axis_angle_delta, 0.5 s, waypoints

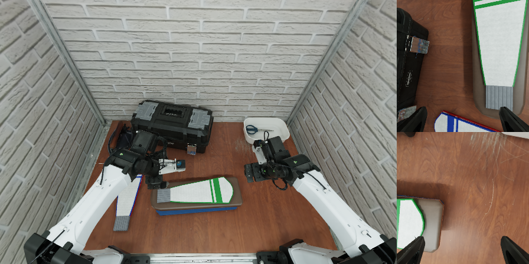R 291 -223 190, 41 7 -91, 17 -99 0, 93. L 289 145 209, 29 -36 -89, -95 -5 -29, 82. Camera -44 44 864, 63 -4 -78, -3 -100 2

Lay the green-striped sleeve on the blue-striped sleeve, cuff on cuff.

right gripper: 9.3
left position: -4.7 3.2 -6.0; rotation: 0.52 0.83 0.20 18.2; gripper: 8.3
